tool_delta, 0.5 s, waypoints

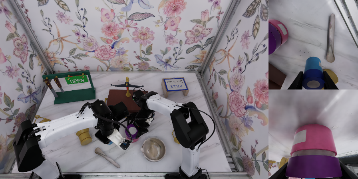R -7 803 380, -43 85 -30, 57 0 -82, 79. L -118 740 311, 0 100 0, -60 0 -80, 35. Camera 865, 0 77 64, 100 0 0

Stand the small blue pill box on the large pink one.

R509500513500500499496 L500500500500500500497
